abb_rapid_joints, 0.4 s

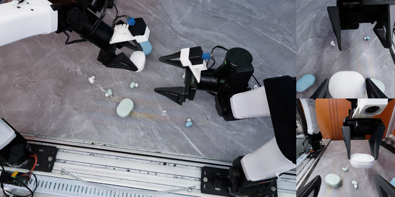R joints 17 93 21 65 -72 -6, 231 -67 145, 2 100 -3, 100 -2 0, 88. L joints -31 96 71 -39 43 52, 271 11 150, -6 -74 -67, -100 7 1, 58. Camera -99 -70 701, 42 5 -91, 13 -99 0
T_ROB_R: MoveAbsJ [17.4,93.0,20.8,64.9,-71.6,-6.3], vmax, fine, tool0;
T_ROB_R: g_MoveTo 88.0;
T_ROB_L: MoveAbsJ [-30.9,95.8,71.2,-39.2,42.6,52.2], vmax, fine, tool0;
T_ROB_L: g_MoveTo 58.4;

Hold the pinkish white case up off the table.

T_ROB_R: MoveAbsJ [19.6,93.8,21.3,66.0,-69.2,-5.7], vmax, fine, tool0;
T_ROB_R: g_MoveTo 88.4;
T_ROB_L: MoveAbsJ [-35.4,84.2,60.6,-28.6,42.3,40.6], vmax, fine, tool0;
T_ROB_L: g_MoveTo 53.3;
